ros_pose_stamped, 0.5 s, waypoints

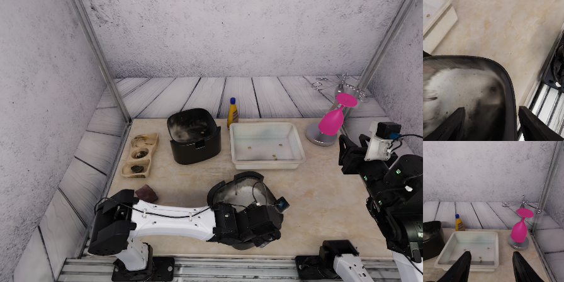R 215 -303 420, 100 1 -8, 1 -100 -1, 46. L 105 -97 163, 41 -54 -73, -86 -50 -12, 60. Camera -176 53 880, 65 2 -76, 0 -100 -3
right_pose: {position: {x: 0.2147, y: -0.3035, z: 0.4201}, orientation: {x: -0.737, y: 0.000, z: -0.676, w: 0.006}}
right_gripper: {position: 0.0464}
left_pose: {position: {x: 0.1046, y: -0.0974, z: 0.1626}, orientation: {x: 0.796, y: -0.483, z: 0.340, w: 0.133}}
left_gripper: {position: 0.0605}

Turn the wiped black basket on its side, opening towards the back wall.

right_pose: {position: {x: 0.2149, y: -0.3036, z: 0.4200}, orientation: {x: -0.737, y: -0.001, z: -0.676, w: 0.006}}
right_gripper: {position: 0.0467}
left_pose: {position: {x: 0.0883, y: -0.1162, z: 0.1729}, orientation: {x: 0.776, y: -0.506, z: 0.340, w: 0.165}}
left_gripper: {position: 0.0600}
